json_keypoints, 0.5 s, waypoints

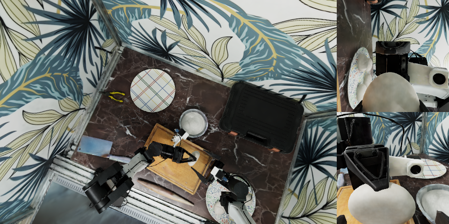R 296 -32 145, 21 98 -2, 98 -21 -1, 90. L 292 3 146, 17 -99 -2, 2 -2 100, 53. Camera 331 141 909, 14 6 -99, 42 -91 0
{"right": {"points": [270.9, -149.0, 147.5, 242.4, -20.1, 145.4, 350.2, -43.4, 144.0]}, "left": {"points": [271.6, 121.3, 149.0, 292.4, 2.3, 182.8, 290.7, 3.6, 110.1]}}

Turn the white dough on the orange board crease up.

{"right": {"points": [228.3, -186.1, 179.5, 207.7, -62.4, 137.7, 311.9, -98.6, 126.5]}, "left": {"points": [261.6, 146.1, 187.0, 276.8, 24.4, 168.8, 283.6, 49.5, 112.6]}}
